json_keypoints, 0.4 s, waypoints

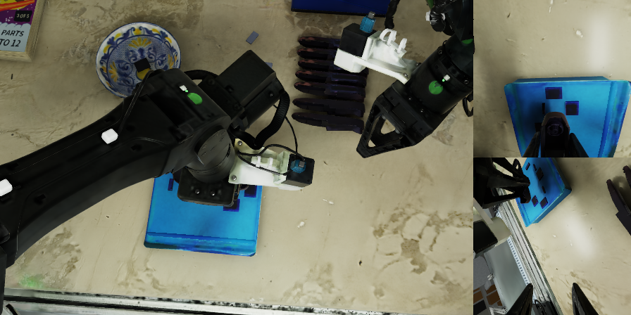R 258 -130 138, -35 55 -76, 60 -49 -63, 39. L 229 54 75, 3 -9 -100, -99 15 -4, 26. Camera 3 2 860, 31 4 -95, 1 -100 -4
{"right": {"points": [299.1, -195.9, 229.1, 239.9, -114.9, 156.8, 275.1, -144.2, 119.4]}, "left": {"points": [225.9, 65.2, 194.3, 206.0, 57.6, 73.9, 251.9, 50.8, 75.7]}}

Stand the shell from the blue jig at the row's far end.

{"right": {"points": [298.9, -195.9, 229.1, 239.9, -115.2, 156.6, 274.6, -143.9, 119.8]}, "left": {"points": [185.4, 44.7, 193.5, 210.1, 26.9, 77.0, 227.8, 20.1, 83.5]}}
